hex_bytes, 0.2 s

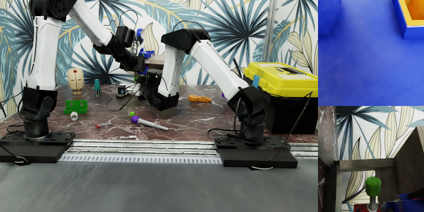R -84 266 1102, -36 -10 93, 4 -100 -9, 24. L -81 211 1121, 37 48 80, 91 1 -42, 26. Camera 354, 0 32 95, 100 0 0

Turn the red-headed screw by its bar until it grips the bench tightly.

8087FC834800800800BFA800800800800800800FFF
